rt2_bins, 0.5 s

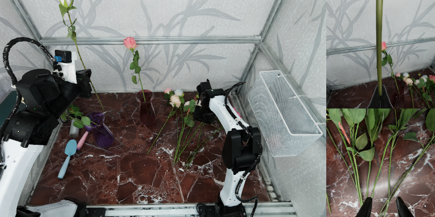R 404 -254 134, 19 -1 -98, -34 -94 -6, 35. L 356 198 501, 96 -25 -11, -26 -97 -1, 1. Camera -114 -51 882, 63 -1 -78, -2 -100 0

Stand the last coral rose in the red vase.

0 129 126 125 127 131 126 157 128 128 128 128 128 128 255
